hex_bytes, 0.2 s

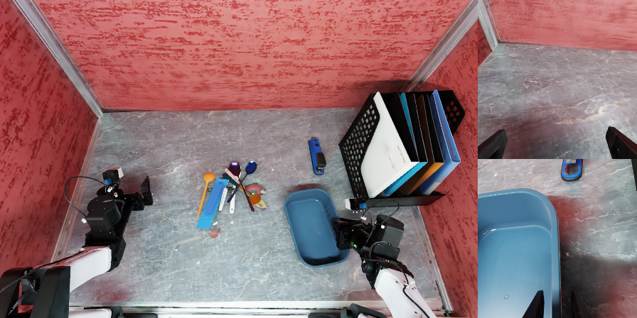R 314 821 228, -22 69 69, 97 15 17, 23. L -320 764 337, 0 34 94, 100 -8 3, 90. Camera 871, 1 88 48, 100 -1 0

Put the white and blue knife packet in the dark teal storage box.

8CC7C17578147F17E0A9C800800800800800800000
